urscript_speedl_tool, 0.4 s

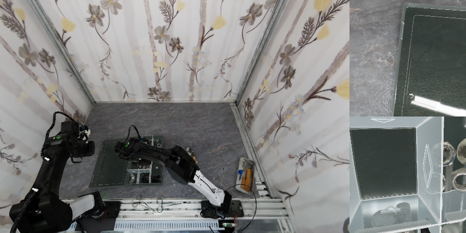R -161 838 362, 18 95 24, 98 -19 0, 20. L -441 725 366, -5 95 32, 99 0 16, 20. Camera 887, 0 77 64, 100 0 0

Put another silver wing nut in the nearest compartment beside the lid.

speedl(in_tool([0.022, 0.004, -0.084, 0.01, 0.00, 0.00]), a=5) # right
rq_move(201) # right
speedl(in_tool([0.000, 0.000, 0.000, 0.00, 0.00, 0.00]), a=5) # left
rq_move(201) # left
